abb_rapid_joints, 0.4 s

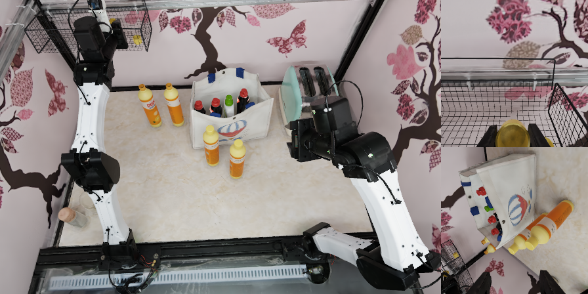R joints 23 64 94 -76 -1 105, 236 -199 361, 63 29 -72, -74 -4 -67, 46. L joints 1 122 137 -21 0 0, 622 302 443, 99 0 -10, 0 -100 -1, 27. Camera -136 -8 962, 50 -1 -87, -4 -100 -2
T_ROB_R: MoveAbsJ [23.4,64.4,94.5,-76.0,-0.8,104.7], vmax, fine, tool0;
T_ROB_R: g_MoveTo 45.6;
T_ROB_L: MoveAbsJ [1.1,122.3,137.1,-20.8,0.3,-0.1], vmax, fine, tool0;
T_ROB_L: g_MoveTo 26.6;

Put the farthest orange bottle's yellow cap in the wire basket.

T_ROB_R: MoveAbsJ [23.4,64.4,94.4,-76.0,-0.8,104.7], vmax, fine, tool0;
T_ROB_R: g_MoveTo 46.4;
T_ROB_L: MoveAbsJ [1.2,122.2,137.7,-20.7,0.9,-0.6], vmax, fine, tool0;
T_ROB_L: g_MoveTo 0.0;
